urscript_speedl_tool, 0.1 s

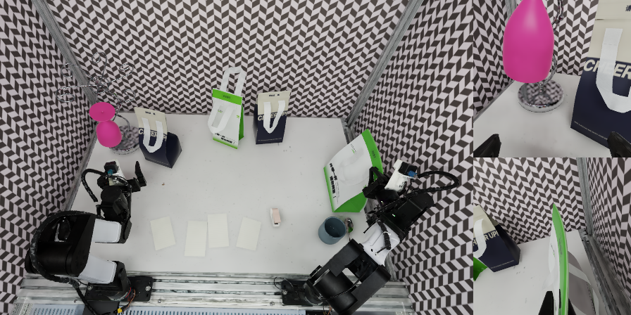R 450 728 442, -3 18 98, 96 29 -2, 2. L -370 824 498, -22 10 97, 97 -4 22, 94. Camera 970, 2 83 55, 100 -3 0

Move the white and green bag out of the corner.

speedl(in_tool([-0.004, 0.001, 0.000, 0.00, 0.00, 0.00]), a=5) # right
rq_move(255) # right
speedl(in_tool([0.000, 0.000, 0.000, 0.00, 0.00, 0.00]), a=5) # left
rq_move(0) # left
